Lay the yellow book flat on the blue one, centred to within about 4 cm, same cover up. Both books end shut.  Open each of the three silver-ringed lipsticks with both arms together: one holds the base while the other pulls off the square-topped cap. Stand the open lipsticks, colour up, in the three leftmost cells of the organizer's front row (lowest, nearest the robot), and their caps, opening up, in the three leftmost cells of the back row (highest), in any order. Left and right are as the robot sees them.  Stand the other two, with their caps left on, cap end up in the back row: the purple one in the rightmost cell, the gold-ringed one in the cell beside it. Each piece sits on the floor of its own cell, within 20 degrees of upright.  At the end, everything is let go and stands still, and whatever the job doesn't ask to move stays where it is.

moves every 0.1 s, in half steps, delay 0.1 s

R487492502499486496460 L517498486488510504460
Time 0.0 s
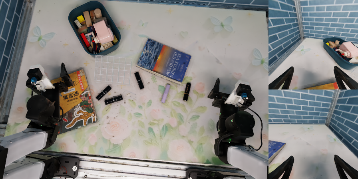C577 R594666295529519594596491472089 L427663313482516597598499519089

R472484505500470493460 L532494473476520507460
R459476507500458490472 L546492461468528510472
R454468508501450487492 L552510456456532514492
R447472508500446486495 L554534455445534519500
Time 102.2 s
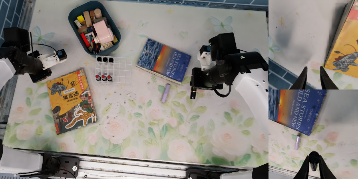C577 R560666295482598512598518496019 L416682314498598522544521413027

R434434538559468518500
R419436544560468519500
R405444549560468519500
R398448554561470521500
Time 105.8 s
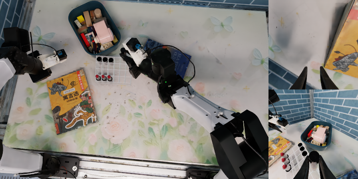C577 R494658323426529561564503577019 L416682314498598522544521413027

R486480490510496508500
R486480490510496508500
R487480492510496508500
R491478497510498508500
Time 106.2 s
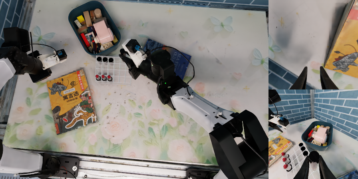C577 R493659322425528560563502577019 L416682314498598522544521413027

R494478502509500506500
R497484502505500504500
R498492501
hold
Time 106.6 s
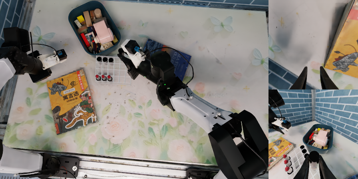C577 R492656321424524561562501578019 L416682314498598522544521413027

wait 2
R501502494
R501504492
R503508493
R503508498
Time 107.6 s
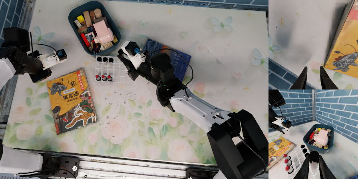C577 R492658321424523560562501578019 L416682314498598522544521413027

R506530505
R505532504
R506532501
R506540501
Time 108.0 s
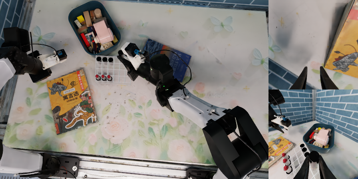C577 R492660321423522560562500579019 L416682314498598522544521413027

R507544500
R506534501
R506524501
R504524502
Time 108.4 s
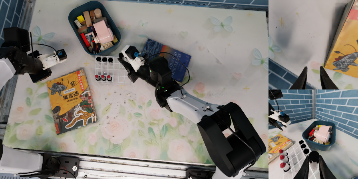C577 R492666321424523560562501579019 L416682314498598522544521413027

R504524502
R503520500
R504512499
R504506499
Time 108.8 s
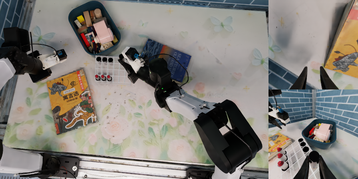C577 R492668321424523560562501579019 L416682314498598522544521413027

R503506500
R504506502
R504506502
R503506500
R504506502
R503504500
R503504500
R503504500
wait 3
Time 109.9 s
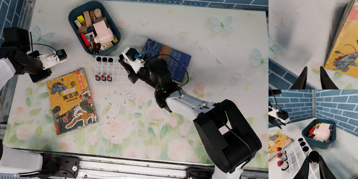C577 R492668321424523560562501578019 L416682314498598522544521413027

R501502502500500500514
R501502502500500500508
hold
hold
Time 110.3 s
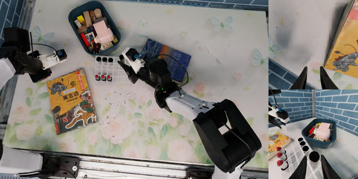C577 R492669321424524560562501578029 L416682314498598522544521413027

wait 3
R502466499
R503434498
R530412479490504490500
R554390462485506481500
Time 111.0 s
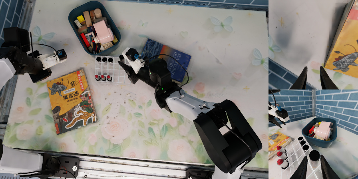C577 R493667320424527559562502578028 L416682314498598522544521413027

R566408452477514482500
R574458449468524478500
R573526454458532478500
R571558455451538478500
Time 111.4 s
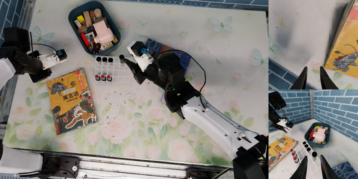C577 R500651314429533562567503574028 L416682314498598522544521413027

R569554459453542482500
R569532462459544487500
R563516461465544488500
R560514461466544490500
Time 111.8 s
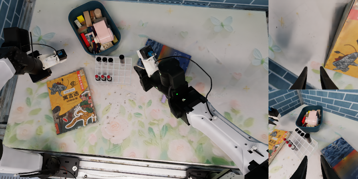C577 R510660309447555565582513556028 L416682314498598522544521413027

R562518459466544490500
R564520458464546491500
R564518458466546490500
R564514458466546490500
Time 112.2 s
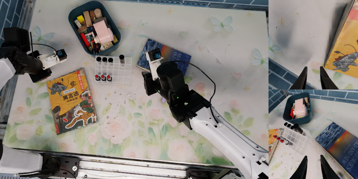C577 R517664305462567564591516537028 L416682314498598522544521413027

R563508461466546490500
R563500464469546490500
R561494465472546491500
R564500463470546489500
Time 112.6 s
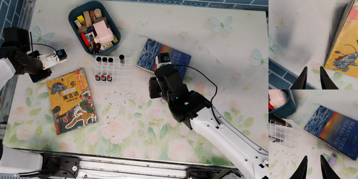C577 R525670300479579557598516514028 L416682314498598522544521413027

R561504462469546490500
R561508465468546488500
R553518468468544488500
R550528470468542486500
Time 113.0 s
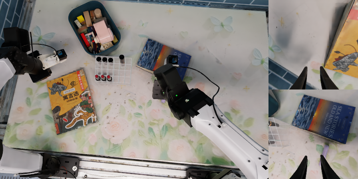C577 R531671296491587548599514492028 L416682314498598522544521413027

R544526472471536486500
R534520479478530489500
R527512486483524490500
R523508491486520490500
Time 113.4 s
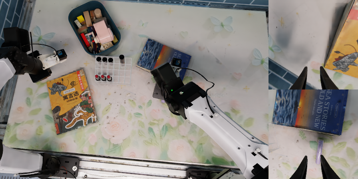C577 R534677293501593536597508475028 L416682314498598522544521413027

R521506492488518489500
R520506494489516491500
R520506494489516491500
R520504494490514490500
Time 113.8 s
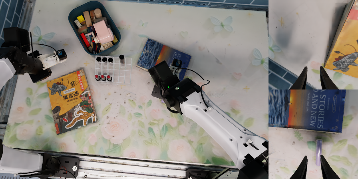C577 R535680292505595530594505467028 L416682314498598522544521413027

R520496494492510491500
R520490494494506492500
R519488496497504492500
R518488497497504492500
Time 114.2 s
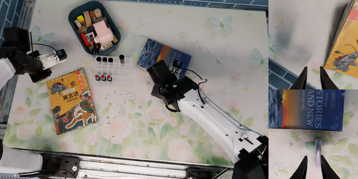C577 R535682292507596528593504464028 L416682314498598522544521413027

R517488496497504492500
R515488497498502494500
R512494496
R508496497
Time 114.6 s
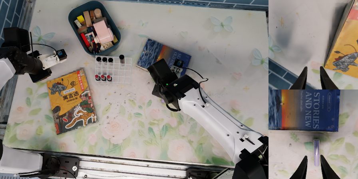C577 R536681292509596527593502463028 L416682314498598522544521413027

R503496498
R500496500
R498496501
R497496502
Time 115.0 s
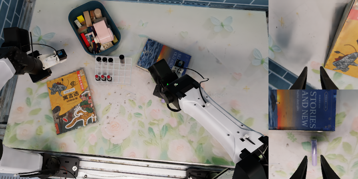C577 R537681291511596526593500462028 L416682314498598522544521413027

R497496502
R498496501
R497496502
R498496501
R498496501
R498496501
R500504503487498506508
R502510506472498512508
R503518508458498517505
R503536498444496517500
R501552477435492518500
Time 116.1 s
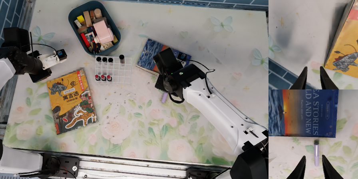C577 R538678297505598520592504461035 L416682314498598522544521413027

R500552466432490518500
R499540460447492515500
R495534457458494512500
R494530456464494511500
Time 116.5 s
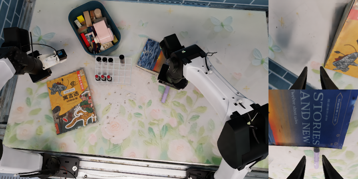C577 R539683299497600498593502463035 L416682314498598522544521413027

R492534467467496508500
R496538473467498508500
R499540474467500508500
R501534473472500505500
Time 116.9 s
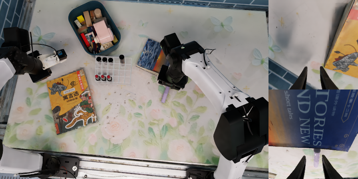C577 R538685298494599488593502465035 L416682314498598522544521413027

R499526471476500504500
R498520472481500504500
R497518475482500503500
R497518478484500501500
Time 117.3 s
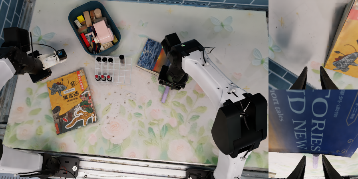C577 R539687297493598484594501465035 L416682314498598522544521413027

R498518480484500501500
R501518480486500500500
R501512484491500501500
R500502493
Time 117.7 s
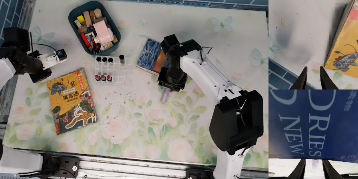C577 R538689295492597478594500465035 L416682314498598522544521413027

hold
hold
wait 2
R502500499499500498494
R502500499499500498494
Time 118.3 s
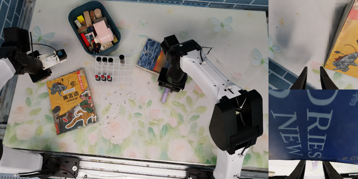C577 R538689295491597477594500465034 L416682314498598522544521413027

R502500499500500500488
R500500500502500499488
R500500500502500499488
R500500500502500499489
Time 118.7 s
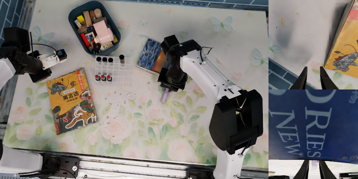C577 R538689294492597477594500465019 L416682314498598522544521413027

R500500500500500500490
R500500500500500500491
R498500501500500500494
R500500500500500500494
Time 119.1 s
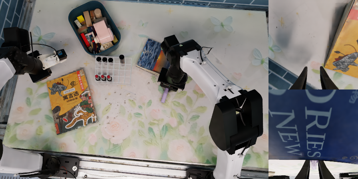C577 R538689294492597477594500465016 L416682314498598522544521413027

R497474500513492505504
R496448501526482509500
R494422502538474513500
R491402518550470516500
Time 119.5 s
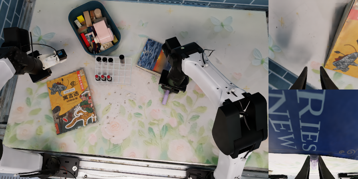C577 R539687292491597479595502468016 L416682314498598522544521413027

R489396527556470517500
R489404527555468516500
R485416527554468514500
R479422529552466515500
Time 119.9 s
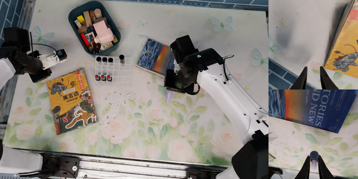C577 R539673292484599500597516482016 L416682314498598522544521413027

R472428534554466514500
R464428540555466516500
R455432541556466517500
R450434544557466519500
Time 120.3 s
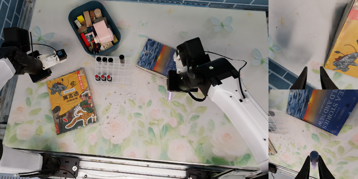C577 R538664294477596517597523500016 L416682314498598522544521413027

R444438549557466519500
R438438551558464520500
R431440555561464521500
R427440556562464523500
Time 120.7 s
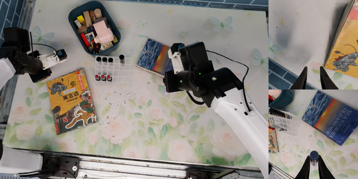C577 R533660297468589532594527520016 L416682314498598522544521413027

R423438561563466524500
R420434563564466526500
R419430562566466525500
R417428560567464526500
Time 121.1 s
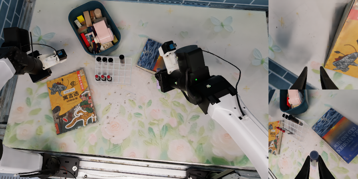C577 R525659302456578543588528539016 L416682314498598522544521413027

R417428560567464526500
R416430558567464526500
R416434558566464525500
R416442554563464524500
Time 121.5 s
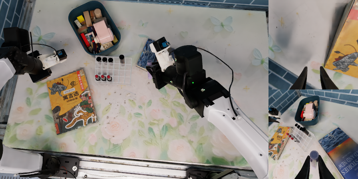C577 R517655309442562553578524558016 L416682314498598522544521413027

R416444551562464523500
R418440547563464524500
R418446543563464524500
R424452538562466523500
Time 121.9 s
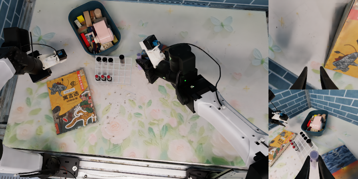C577 R508654315430546554567516573016 L416682314498598522544521413027

R437452529554472521500
R453458520544480518500
R465460512535486515500
R472468509528490512500
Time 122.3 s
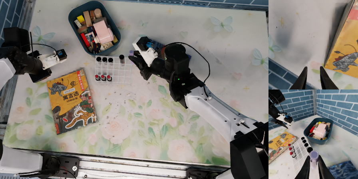C577 R502655319422533553558507581016 L416682314498598522544521413027

R476482504521492510500
R480492502517494507500
R480496499515494507500
R481494501515494507500
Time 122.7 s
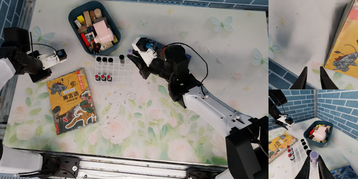C577 R501656320421530553557504582016 L416682314498598522544521413027

R481494501516494509500
R481488501516494509500
R483484500515494507500
R483478500515494507500
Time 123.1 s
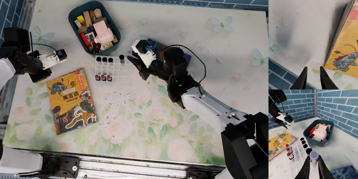C577 R500659320420529553556504582016 L416682314498598522544521413027

R484474501515494507500
R484476501515494507500
R484476501512496506500
R486478500512496506500
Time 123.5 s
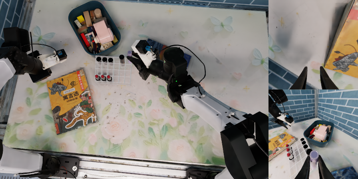C577 R500658320420528553556503583016 L416682314498598522544521413027

R488482501508496504500
R494488502507498503500
R498494504
R500496503
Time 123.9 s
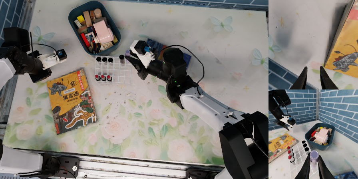C577 R498656319418524552554501584016 L416682314498598522544521413027

hold
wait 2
R500504503
R498510501
R501516504
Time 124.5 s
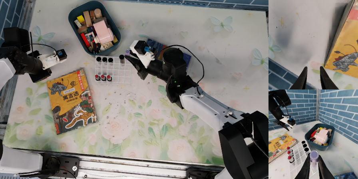C577 R498656320418523552554501584016 L416682314498598522544521413027

R505518507
R506516508
R507514510
R505522507
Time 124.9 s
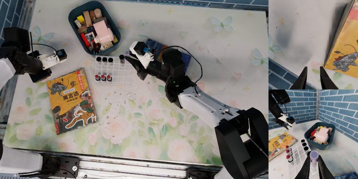C577 R498659320418524552554501584016 L416682314498598522544521413027

R502528503
R501526502
R506526501
R506524498
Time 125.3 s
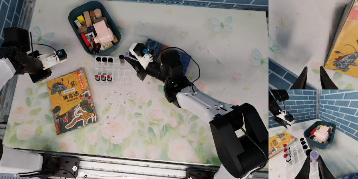C577 R498663321418523552554500584016 L416682314498598522544521413027

R505526497
R505528497
R505530497
R505528494
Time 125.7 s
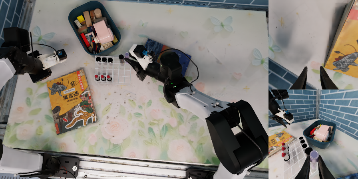C577 R497665321418523552554500584016 L416682314498598522544521413027

R505526494
R505518494
R505514497
R505510497
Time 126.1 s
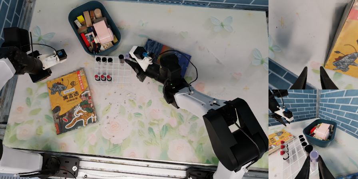C577 R498667321418523552554500584016 L416682314498598522544521413027

R505512497
R505514497
R505514497
R505512497
R503508498
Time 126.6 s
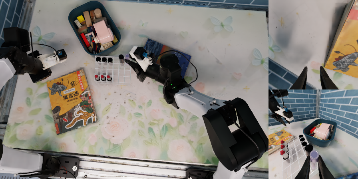C577 R498668321418523552554500584016 L416682314498598522544521413027

R502504499
hold
hold
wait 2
R501500502498502501514 L500500500500500500473
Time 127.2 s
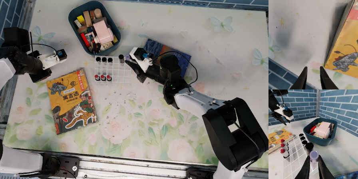C577 R498669320418523552554500584016 L416682314498598522544521413027

R501498502498500501511 L500500500500500500473
R500500500500500500507 L500500500500500500490
hold
hold
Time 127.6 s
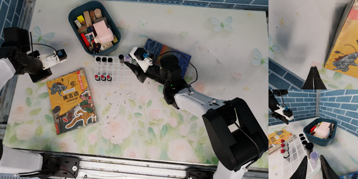C577 R498668320418523552554501584028 L416682314498598522544521413000

hold
R500480500 L492510496
R500462500 L485518493500496500500
R507442500499500498500 L488548494
R513420498499502498500 L491574494
R529404489497502492500 L493572497
R541406479495502486500 L494560499
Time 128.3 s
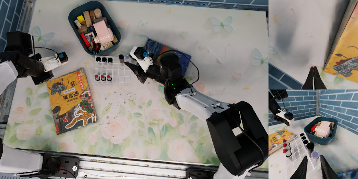C577 R499666319419527551554503584028 L415688312497598522545521413000

R536430460489506484500 L500538483497500500500
R529458448482510481500 L505528465493500500500
R510490437474514484500 L508522453493502500500
R496510432471518486500 L511514449497502500500
